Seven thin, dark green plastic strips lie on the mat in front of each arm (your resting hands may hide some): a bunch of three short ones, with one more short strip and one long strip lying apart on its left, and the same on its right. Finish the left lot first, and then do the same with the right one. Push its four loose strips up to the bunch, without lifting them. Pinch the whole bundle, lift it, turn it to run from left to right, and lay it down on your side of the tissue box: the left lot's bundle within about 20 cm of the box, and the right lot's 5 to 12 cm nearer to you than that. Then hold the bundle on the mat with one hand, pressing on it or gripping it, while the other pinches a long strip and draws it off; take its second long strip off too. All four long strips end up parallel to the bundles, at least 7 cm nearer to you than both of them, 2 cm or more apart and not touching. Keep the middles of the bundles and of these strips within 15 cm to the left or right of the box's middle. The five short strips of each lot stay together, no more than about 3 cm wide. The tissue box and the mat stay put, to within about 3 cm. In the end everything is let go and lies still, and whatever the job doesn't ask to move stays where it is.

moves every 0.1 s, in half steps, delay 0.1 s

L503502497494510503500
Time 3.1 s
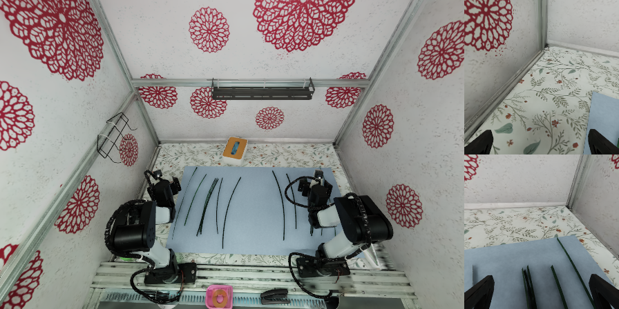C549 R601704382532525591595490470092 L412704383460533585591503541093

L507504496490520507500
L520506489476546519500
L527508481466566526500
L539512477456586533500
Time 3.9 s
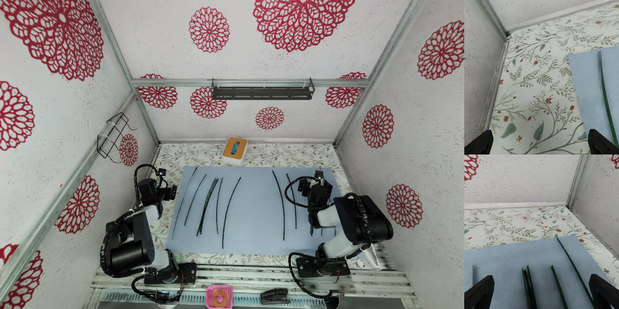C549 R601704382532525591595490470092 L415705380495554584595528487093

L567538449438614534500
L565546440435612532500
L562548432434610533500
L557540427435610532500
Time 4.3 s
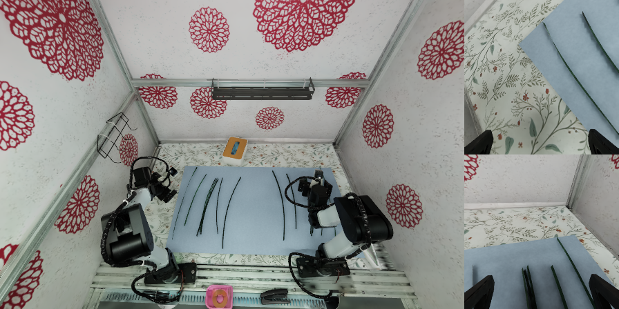C549 R601704382532525591595490470092 L420707379519577561568535435093

L556534426435610532500
L547536423435606532500
L539540420435600532500
L526546425444580526500
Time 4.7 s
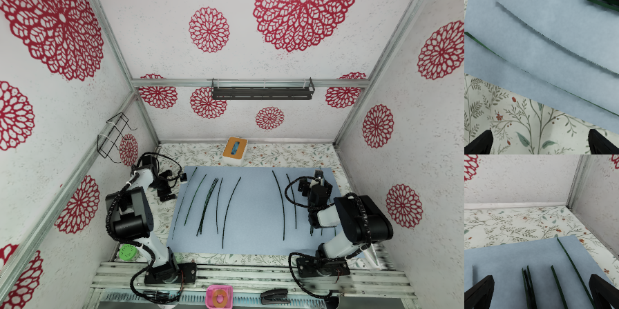C549 R601704382532525591595490470092 L428712375524595522513519403093

L516548432455562520500
L507540445469538512500
L501530462480520506500
L501516473486510500500
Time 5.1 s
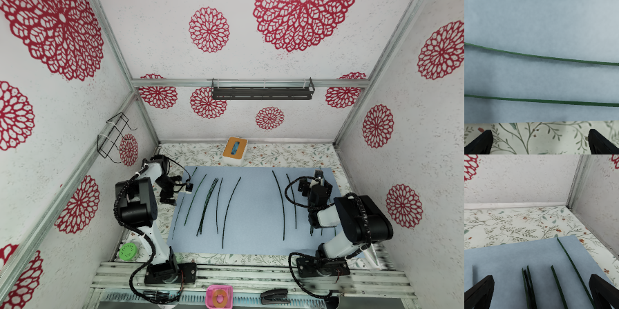C549 R601704382532525591595490470092 L430719370518598503489505401093

L505512474487506499500
L507510476487504499500
L507508476489504497500
L507508476487504496500
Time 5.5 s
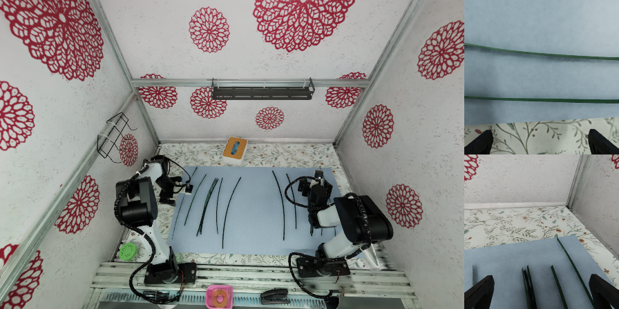C549 R601704382532525591595490470092 L429719369517599502487504401093

L507508476487502496500
L508508477487502496500
L507504482491502497500
L506500489
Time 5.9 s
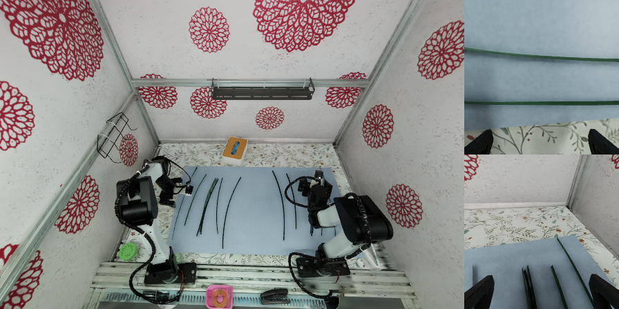C549 R601704382532525591595490470092 L430720368517598498486500401093

L504500493
L504500496
hold
hold
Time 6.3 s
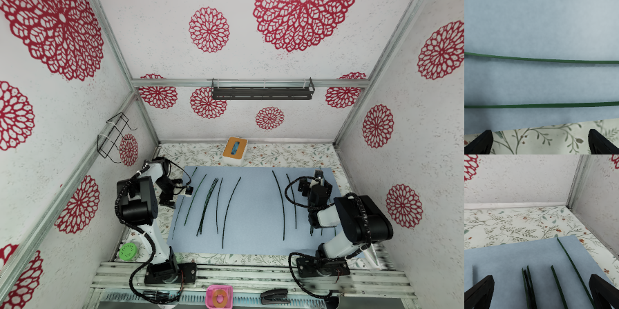C549 R601704382532525591595490470092 L430721366518598496485498401093

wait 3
L500498503
L500496503
L500498503
L500498503
hold
L500498503
L500498503
L499498501
hold
L497504503
L497510503
L497512503
L496516501
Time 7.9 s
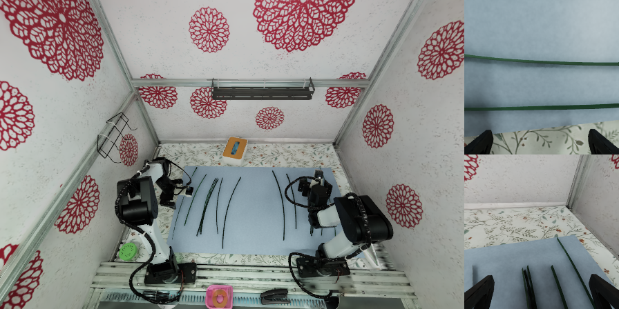C549 R601704382532525591595490470092 L430721366518598496485499401093

L494520503
L494520503
L497522503
L497524503
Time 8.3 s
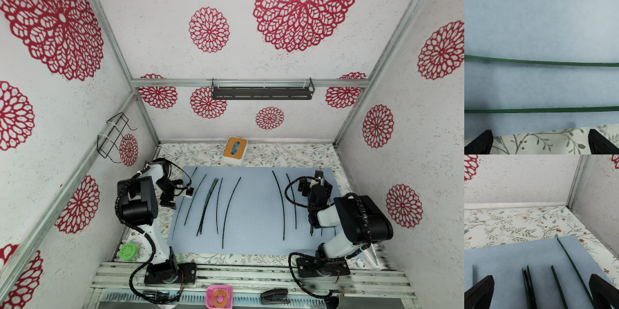C549 R601704382532525591595490470092 L430722366518598497485500401093

L497528500
L497528500
L497528500
L497528500
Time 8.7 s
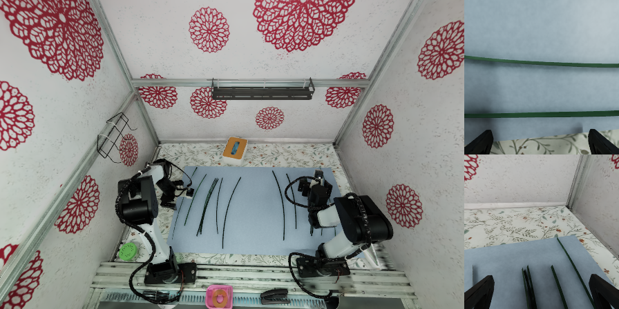C549 R601704382532525591595490470092 L430725366518598497485500401093

L497528500
L497528500
L499528501
L497528500
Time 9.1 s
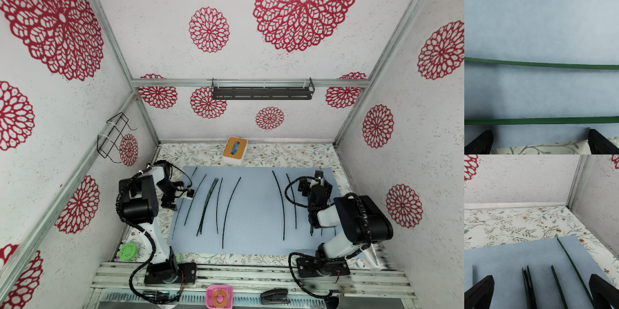C549 R601704382532525591595490470092 L430727366518598497485500401093

L497528500
L500500500500500500500
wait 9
L506498500
L511494497497502500500
L524494496497504500500
L538492495497506500500
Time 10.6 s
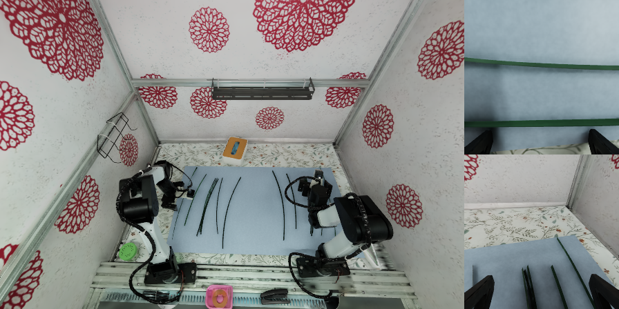C549 R601704382532525591595490470092 L431727367518598497484500401093

L545492494497506500500
L547490493497504500500
L544490490499502499500
L545490488499502499500
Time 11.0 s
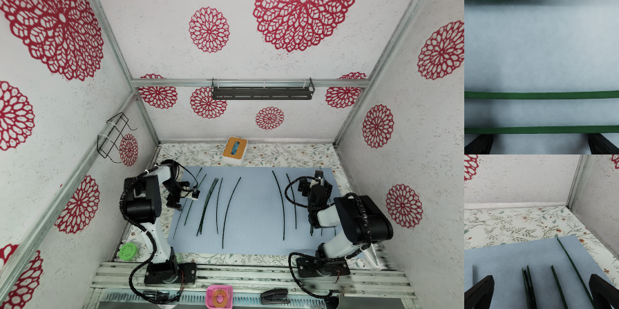C549 R601704382532525591595490470092 L438727366518598496479499402093

L545490488
L545490494
L545490494
L545492497
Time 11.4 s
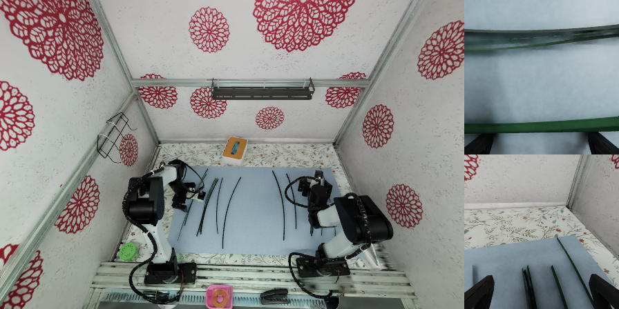C549 R601704382532525591595490470092 L446727364518598493476498403093

L545490500503494500500
L547490501503494500500
L545492502504494499500
L547492501504494499500
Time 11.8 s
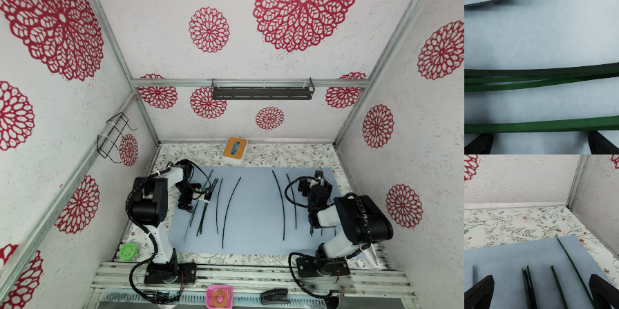C549 R601704382532525591595490470092 L453726363517598492476497403093

L545492502504492499500
L545492502506494500500
L538492504504494499500
L528492505504494499500
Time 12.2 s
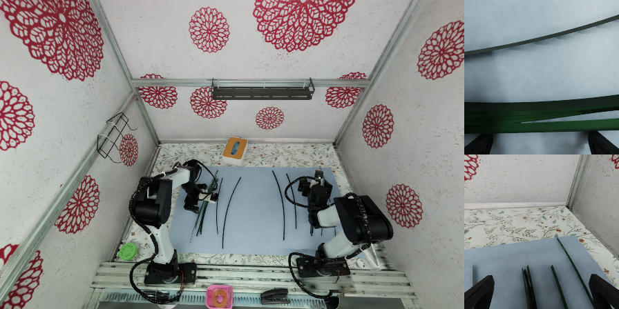C549 R601704382532525591595490470092 L459726362517598492476497403093

L507484507504494499500
L493478510506494500500
L492464509506496500500
L496450507506496500500
